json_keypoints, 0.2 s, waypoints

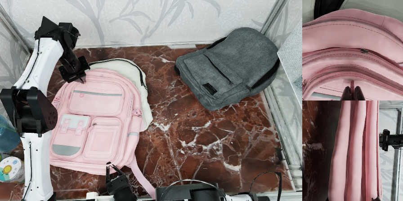R 140 116 63, 88 45 -13, 12 7 99, 40. L 482 243 100, 2 -8 -100, 45 -89 8, 5. Camera -7 -26 789, 48 0 -87, -4 -100 -2
{"right": {"points": [33.8, 62.0, 79.3, 136.5, 113.7, 33.7, 143.4, 117.6, 93.2]}, "left": {"points": [479.3, 253.1, 219.6, 487.2, 232.1, 101.1, 475.8, 254.4, 99.0]}}

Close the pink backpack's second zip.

{"right": {"points": [33.9, 61.8, 79.3, 138.8, 114.9, 53.2, 141.1, 116.3, 73.6]}, "left": {"points": [477.2, 260.2, 217.1, 481.3, 245.7, 97.6, 471.9, 263.4, 96.8]}}
